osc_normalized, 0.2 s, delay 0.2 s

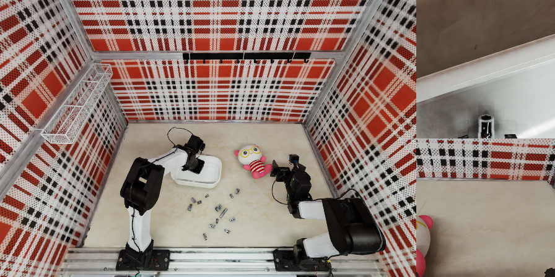R 379 -305 116, 97 -6 -22, -5 -100 4, 87. L 401 116 29, 28 -14 -95, -43 -90 0, 24. Camera -114 51 886, 64 0 -77, 0 -100 0

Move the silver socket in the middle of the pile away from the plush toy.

[0.000, 0.000, 0.000, 0.000, 0.000, 0.000, -1.00, -0.051, 0.010, 0.137, 0.002, 0.002, -0.026, 0.44]
